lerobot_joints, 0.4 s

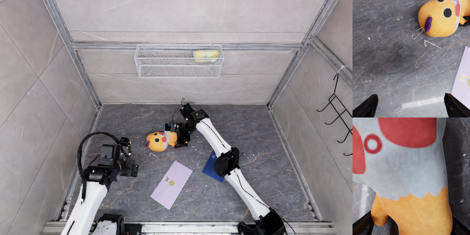R joints 31 172 179 -81 -28 -57, 451 61 28, -4 53 -85, 100 3 -3, 89. L joints -4 52 43 -47 3 5, 246 278 151, 55 -10 -83, -17 -99 1, 89. Camera -112 65 905, 64 0 -77, 0 -100 1
{"right_j1.pos": 31.3, "right_j2.pos": 172.4, "right_j3.pos": 179.2, "right_j4.pos": -81.1, "right_j5.pos": -28.0, "right_j6.pos": -57.0, "right_grip.pos": 99, "left_j1.pos": -3.8, "left_j2.pos": 52.4, "left_j3.pos": 43.2, "left_j4.pos": -47.0, "left_j5.pos": 2.9, "left_j6.pos": 5.0, "left_grip.pos": 99}

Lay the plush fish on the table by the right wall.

{"right_j1.pos": 31.3, "right_j2.pos": 171.6, "right_j3.pos": 178.0, "right_j4.pos": -80.6, "right_j5.pos": -28.3, "right_j6.pos": -57.2, "right_grip.pos": 92, "left_j1.pos": -3.8, "left_j2.pos": 52.4, "left_j3.pos": 43.2, "left_j4.pos": -47.0, "left_j5.pos": 2.9, "left_j6.pos": 5.0, "left_grip.pos": 100}
